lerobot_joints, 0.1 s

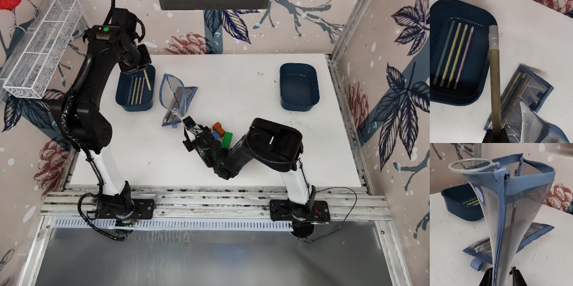R joints 65 116 43 66 31 -5, 290 92 121, 84 53 -11, 55 -83 14, 15. L joints -8 107 114 -67 -3 -27, 454 250 250, 48 -1 -88, 30 -94 17, 6. Camera -198 -36 882, 47 3 -88, 1 -100 -2
{"right_j1.pos": 65.1, "right_j2.pos": 115.9, "right_j3.pos": 43.4, "right_j4.pos": 65.8, "right_j5.pos": 31.5, "right_j6.pos": -5.3, "right_grip.pos": 17, "left_j1.pos": -8.2, "left_j2.pos": 107.3, "left_j3.pos": 113.5, "left_j4.pos": -67.0, "left_j5.pos": -2.6, "left_j6.pos": -27.0, "left_grip.pos": 6}

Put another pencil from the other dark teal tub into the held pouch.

{"right_j1.pos": 65.1, "right_j2.pos": 115.9, "right_j3.pos": 43.4, "right_j4.pos": 65.8, "right_j5.pos": 31.5, "right_j6.pos": -5.3, "right_grip.pos": 0, "left_j1.pos": -19.0, "left_j2.pos": 105.3, "left_j3.pos": 112.8, "left_j4.pos": -69.2, "left_j5.pos": -8.1, "left_j6.pos": -39.3, "left_grip.pos": 0}
